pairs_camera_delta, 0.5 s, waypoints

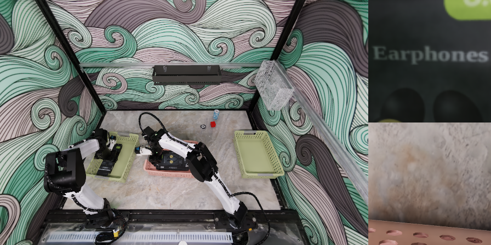R -176 214 920, -29 63 72, -1 -76 65, 52. L -451 218 947, -15 49 86, 98 21 5, 81. Camera 883, -1 -65 -76

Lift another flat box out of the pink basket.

R: position x=-7 y=+8 z=-11 rotation rx=+0.2 ry=+0.0 rz=-0.3 grip=-1 | L: position x=+0 y=+0 z=+0 rotation rx=-0.1 ry=+0.0 rz=+0.0 grip=-1
